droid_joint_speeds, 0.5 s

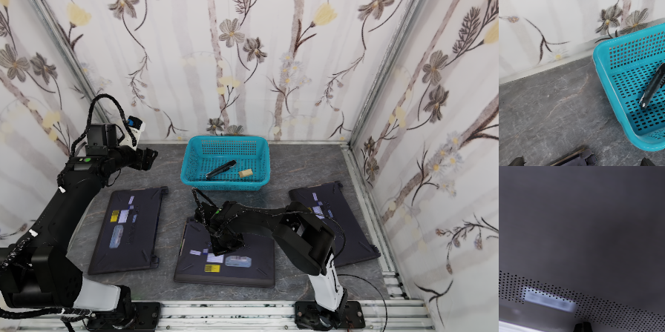R joints 57 113 77 -51 0 42, 195 7 37, 1 3 -100, 27 -96 -3, 0. L joints 2 83 77 -31 12 15, 430 279 287, 78 -18 -59, -31 -94 -12, 78. Camera -131 -60 885, 64 -1 -77, 0 -100 1

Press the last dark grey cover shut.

[-0.14, -0.31, 0.02, -0.34, 0.00, 0.02, 0.49, 0.00, 0.00, 0.00, 0.00, 0.00, 0.00, 0.18]
